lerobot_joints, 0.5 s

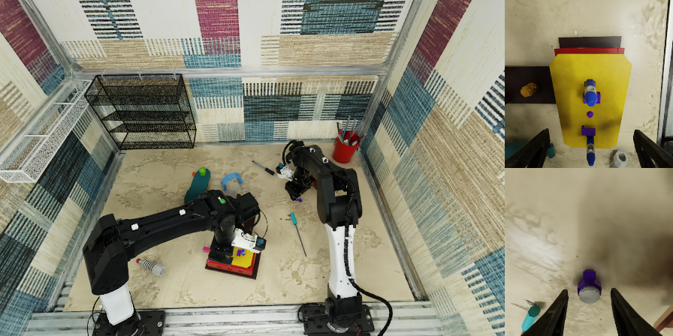R joints 8 129 102 -62 0 -34, 434 -248 24, 0 0 -100, 65 -76 0, 48. L joints -58 106 87 -71 -2 46, 188 14 118, 1 1 -100, -97 24 -1, 88. Camera -122 -65 881, 63 0 -77, -3 -100 -2
{"right_j1.pos": 7.9, "right_j2.pos": 129.4, "right_j3.pos": 102.4, "right_j4.pos": -61.7, "right_j5.pos": -0.3, "right_j6.pos": -33.6, "right_grip.pos": 51, "left_j1.pos": -58.0, "left_j2.pos": 105.7, "left_j3.pos": 87.3, "left_j4.pos": -71.3, "left_j5.pos": -1.7, "left_j6.pos": 46.0, "left_grip.pos": 94}

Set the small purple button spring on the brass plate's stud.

{"right_j1.pos": 7.9, "right_j2.pos": 129.8, "right_j3.pos": 100.7, "right_j4.pos": -59.6, "right_j5.pos": -0.2, "right_j6.pos": -33.4, "right_grip.pos": 46, "left_j1.pos": -58.0, "left_j2.pos": 105.7, "left_j3.pos": 87.3, "left_j4.pos": -71.3, "left_j5.pos": -1.7, "left_j6.pos": 46.0, "left_grip.pos": 93}
